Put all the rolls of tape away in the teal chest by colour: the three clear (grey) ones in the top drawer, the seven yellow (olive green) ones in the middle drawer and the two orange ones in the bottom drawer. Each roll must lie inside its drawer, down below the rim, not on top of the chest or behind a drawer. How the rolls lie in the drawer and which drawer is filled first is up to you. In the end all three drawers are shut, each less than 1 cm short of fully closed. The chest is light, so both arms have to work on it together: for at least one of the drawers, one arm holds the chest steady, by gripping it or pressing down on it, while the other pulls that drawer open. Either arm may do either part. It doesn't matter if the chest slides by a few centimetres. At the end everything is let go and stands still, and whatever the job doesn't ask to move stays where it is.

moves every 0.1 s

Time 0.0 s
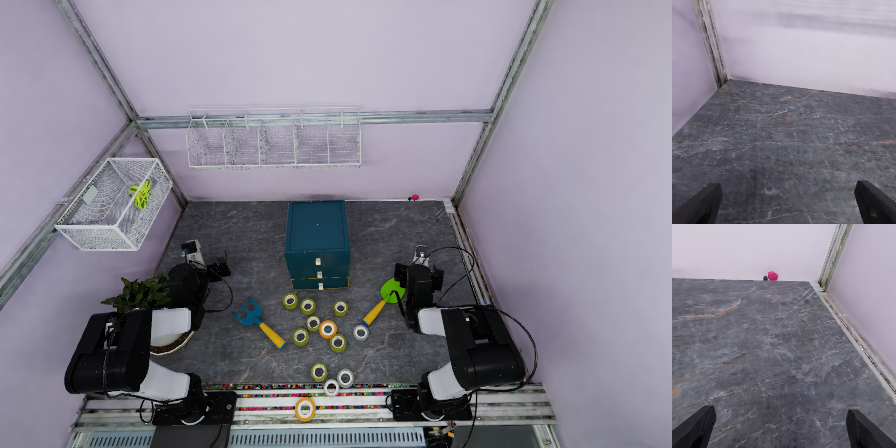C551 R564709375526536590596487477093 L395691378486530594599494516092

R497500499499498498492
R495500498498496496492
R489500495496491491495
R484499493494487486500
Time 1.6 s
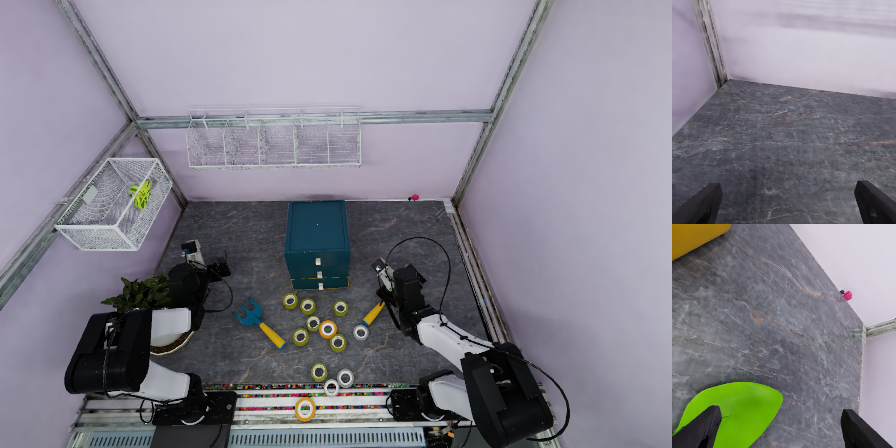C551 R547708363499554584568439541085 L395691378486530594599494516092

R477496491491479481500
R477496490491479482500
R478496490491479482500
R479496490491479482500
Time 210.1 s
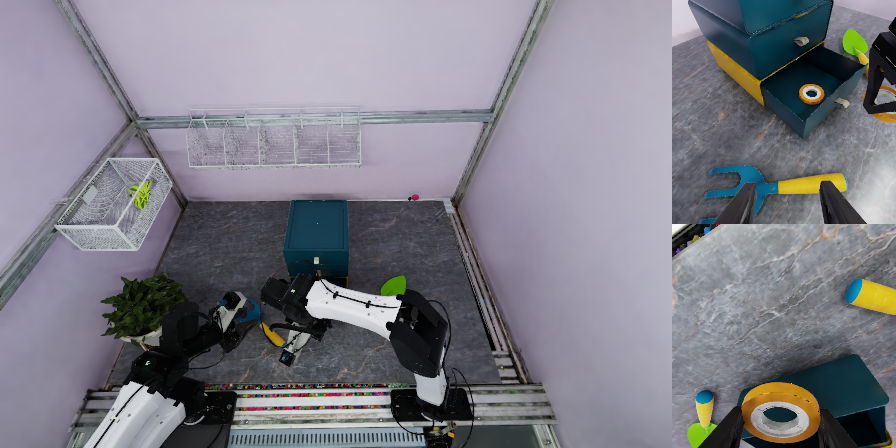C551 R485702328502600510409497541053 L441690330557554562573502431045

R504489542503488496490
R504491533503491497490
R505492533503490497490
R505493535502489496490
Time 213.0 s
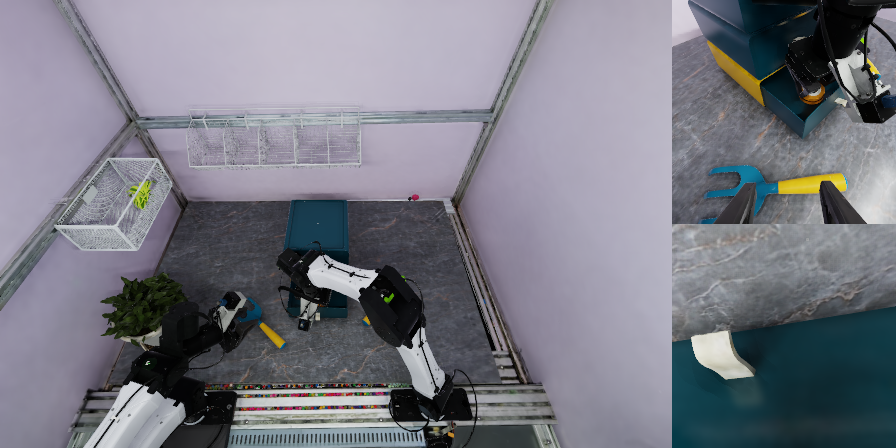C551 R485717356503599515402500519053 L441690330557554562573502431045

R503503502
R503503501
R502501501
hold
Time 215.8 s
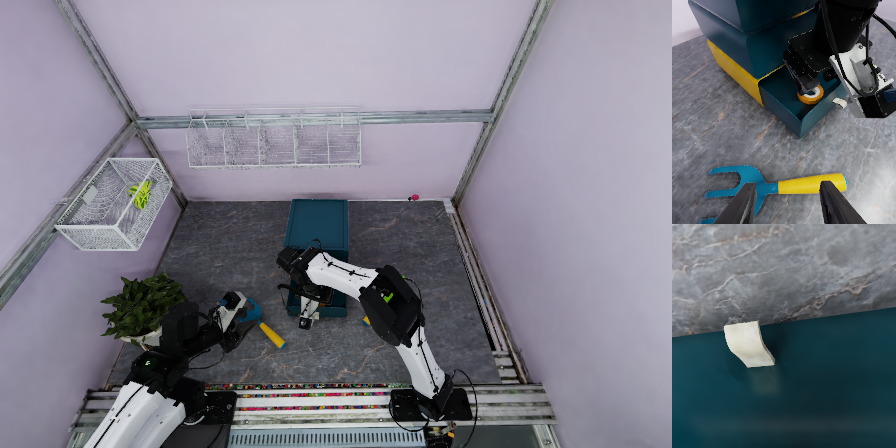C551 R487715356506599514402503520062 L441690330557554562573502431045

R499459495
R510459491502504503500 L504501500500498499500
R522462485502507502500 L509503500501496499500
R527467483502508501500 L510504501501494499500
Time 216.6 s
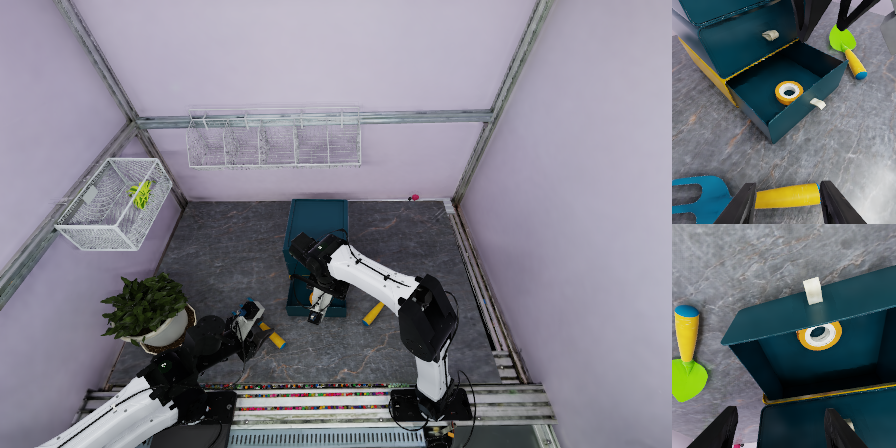C551 R499694352504599517405499532062 L452695325556555561572503431045

R534483493500509499500 L505502519506475497500
R536483494500510499500 L508499521507473496500
R543481495499512498500 L517502516507475496500
R535483495500509499500 L510500516507478495500
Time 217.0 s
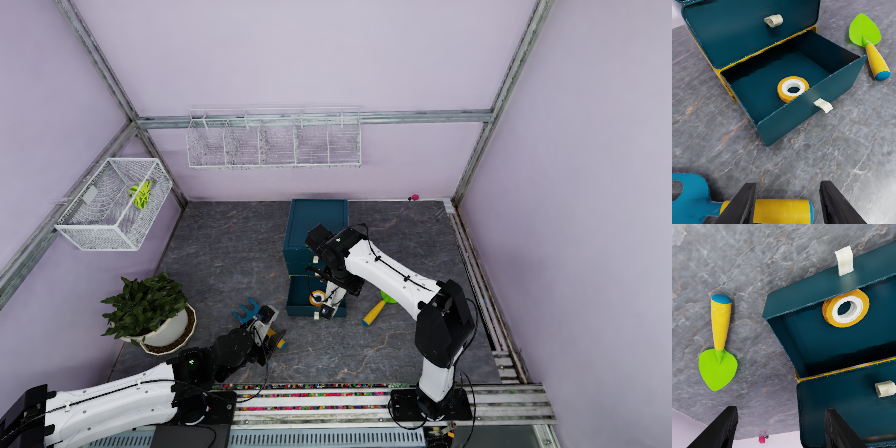C551 R510688352506598516409499541062 L458701326544558569581507442045

R535483494499509499500 L510493518509476492500
R536484493499509498500 L515488517510476490500
R542482493498511498500 L523492513509477491500
R534485494499509498500 L518491513508480491500
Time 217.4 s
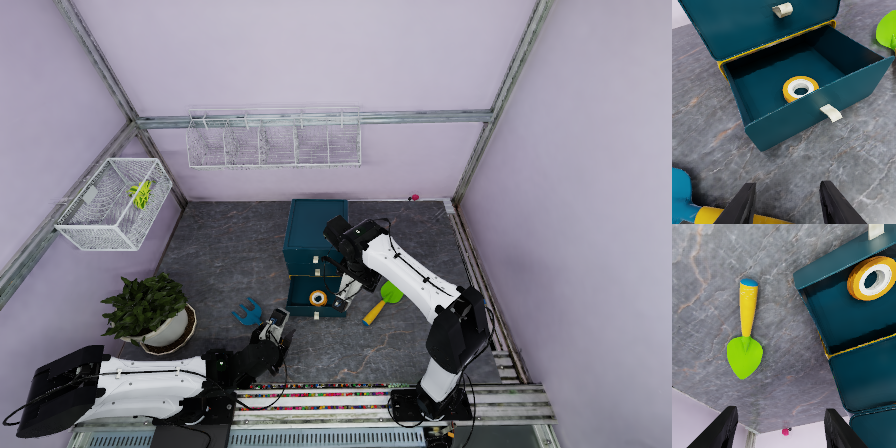C551 R519684352508599515413500549062 L463704327533555576588510454045

R530485494499508499500 L521491513509477490500
R525485494500507499500 L526491512510476488500
R521486495500506500500 L526496510509478491500
R514487496501504500500 L519500510508479493500
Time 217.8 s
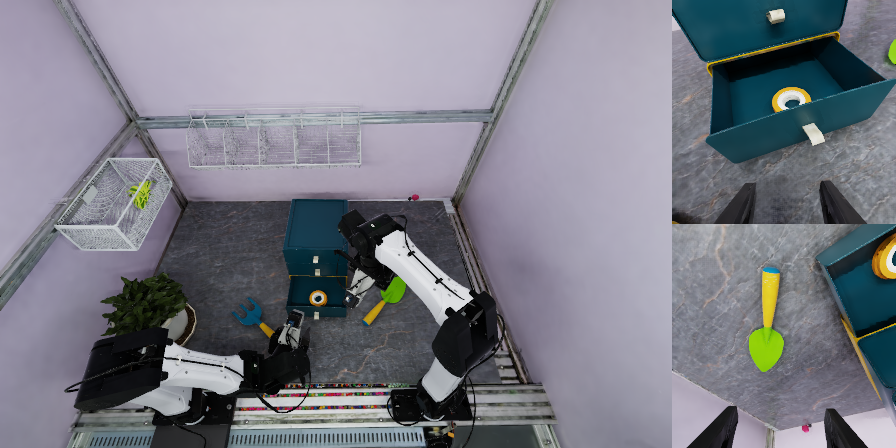C551 R529680352511599512418502557062 L473707328521550584595508471045

R506490497 L513496510508480492500
R502494497 L512499508507482495500
R501495497 L506503506506484498500
R501495497 L501504505505486501500
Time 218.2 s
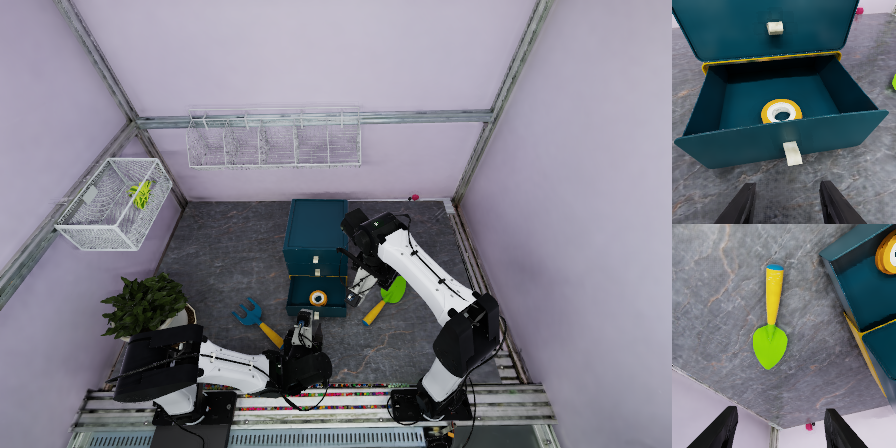C551 R530679351511599512418502558062 L479707330513546588599501485045

R501495497 L496502504505489502500
R501496498 L495502504505491503500
R501497499 L495503504505492503500
L498504504505492504500
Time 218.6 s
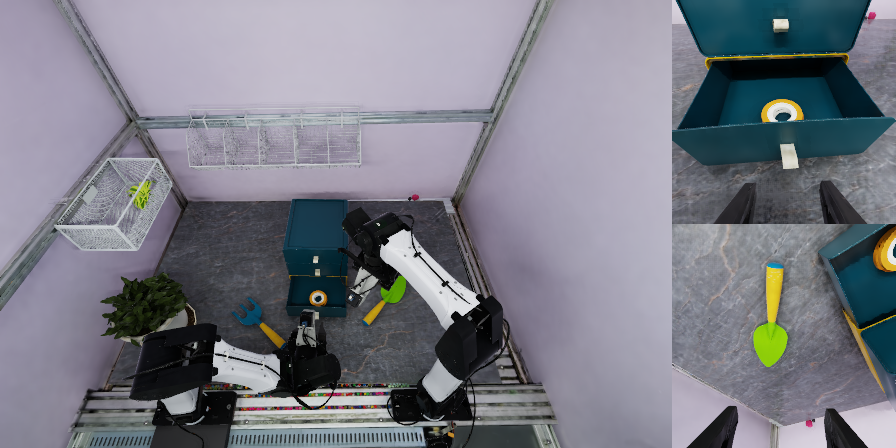C551 R531678351511599513418501558062 L480708330508545589600499491045

L499504504505492504500
L499503504505492504500
L496501503504494504500
L493500502504495505500
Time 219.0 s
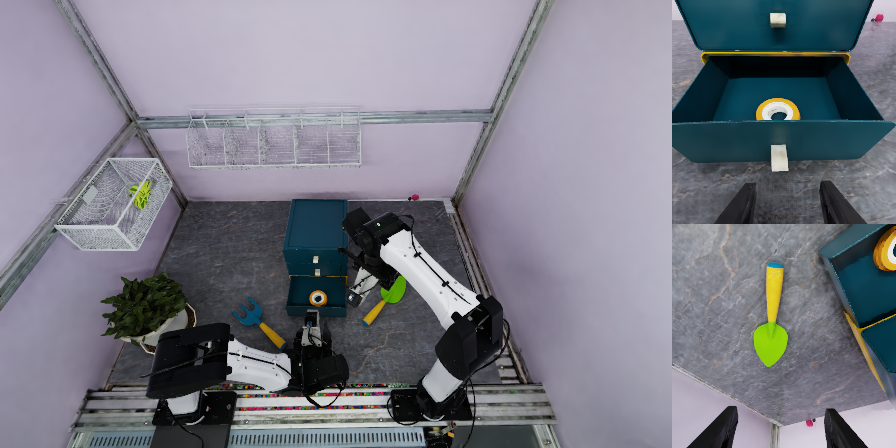C551 R531678351511598513419501558062 L483710331504544590600498496045

L491499502504497505500
L492499502504497505500
L493499502504497505500
L492499502504497505500
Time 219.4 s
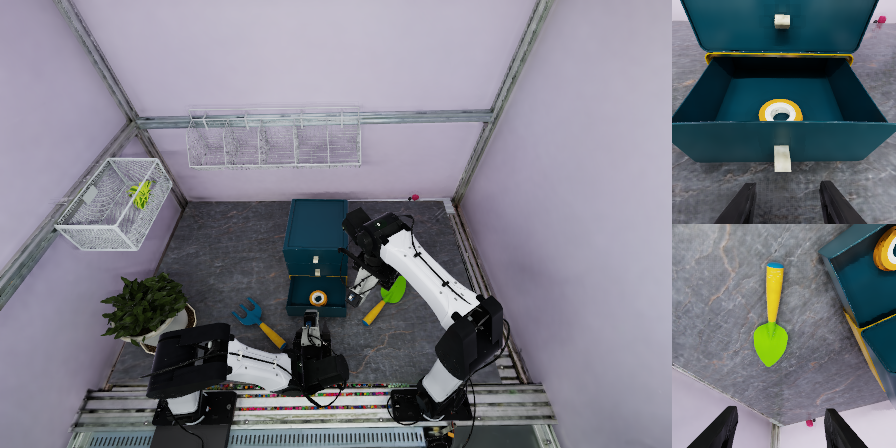C551 R531678351511598513419501558062 L482710331503544590600499498045

L494499501504498505500
L496499501503499503500
hold
hold
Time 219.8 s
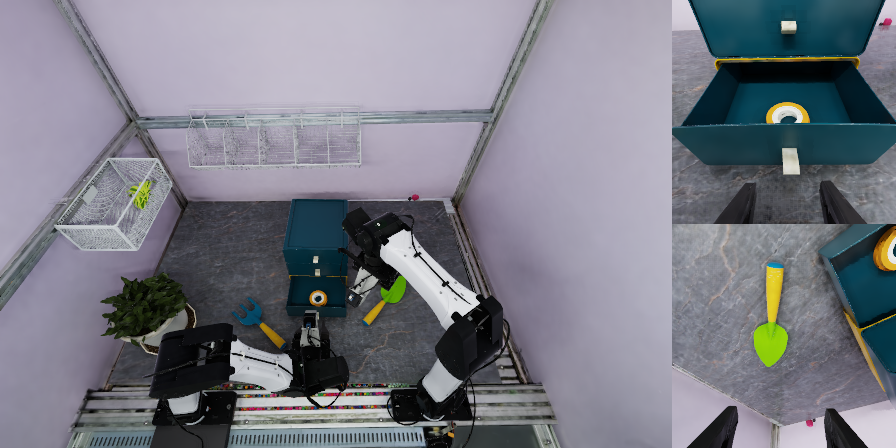C551 R531678351511598513419501558062 L481709331500541591600502499045

hold
hold
hold
L501505506
L502509513
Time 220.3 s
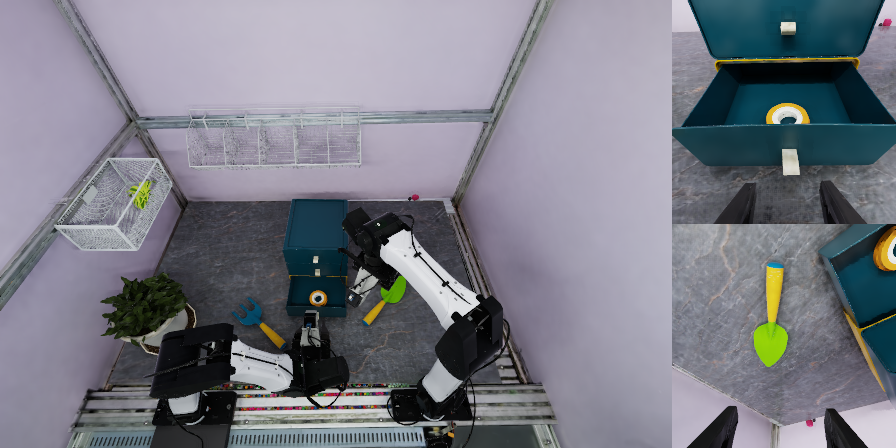C551 R531678351511598513419501558062 L481709331500540592600502499045

L503511523
L501511532
L502508539
L506504543498504499500
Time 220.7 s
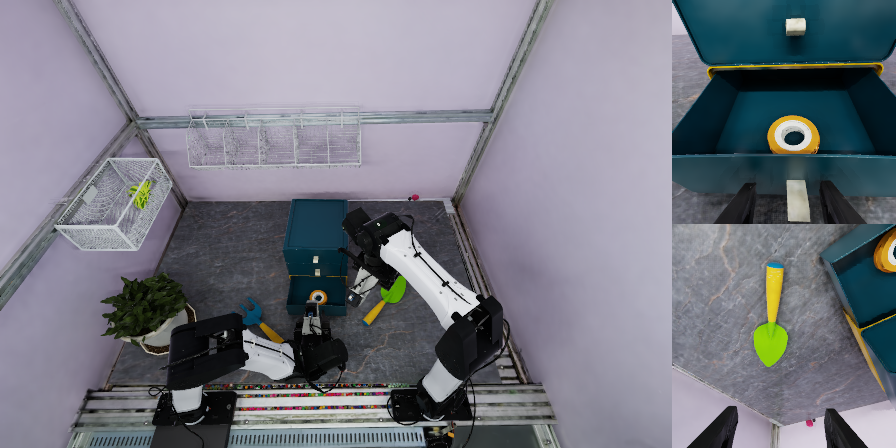C551 R531678351511598513419501558062 L480712340497539592600504502045

L508502530498505499500
L509500532498505498500
L510499535498505498500
L509499529499504497500
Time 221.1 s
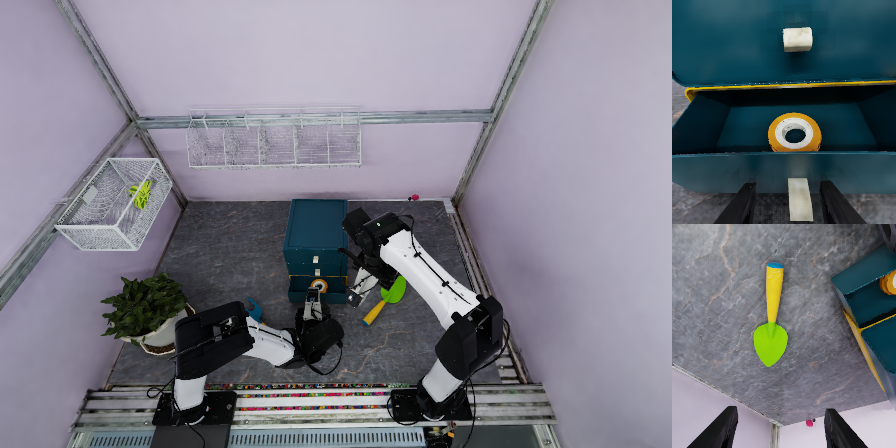C551 R531678351511598513419501558062 L480713352497541591600506501045

L510497532499504497500
L511497532500505497500
L511496535500504496500
L511496534500504495500
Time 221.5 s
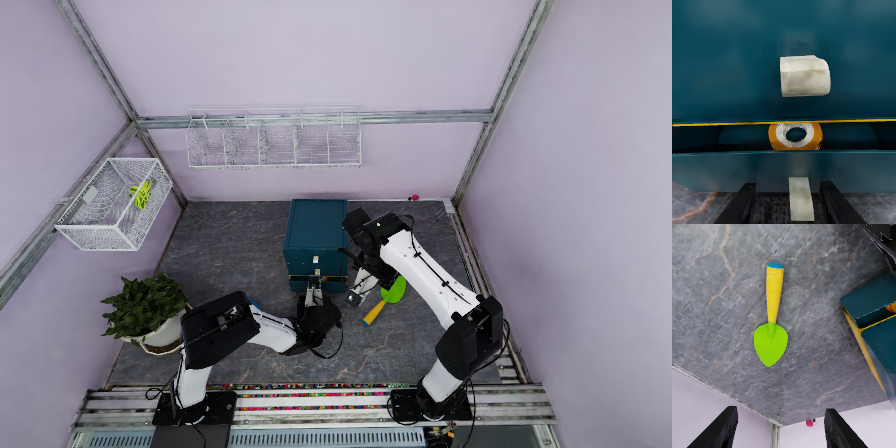C551 R531678351511598513419501558062 L480713360496541591600506501045

L511495525500504496500
L511495520500504496500
L510495513500504496500
L509496509500504495500
